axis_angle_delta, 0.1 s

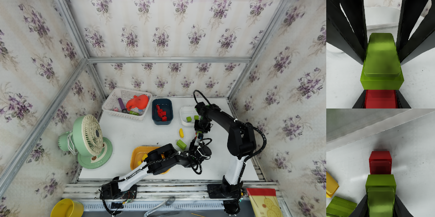R 348 -205 72, -1 1 -100, -27 -96 0, 31. L 317 -196 22, 91 -26 -32, -26 -96 2, 31. Camera -123 64 889, 64 -1 -77, -1 -100 1

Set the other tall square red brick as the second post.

right position: -0.1 0.1 -0.2; rotation: -0.94 0.23 -0.25 0.6; gripper: 0.0
left gripper: 0.0
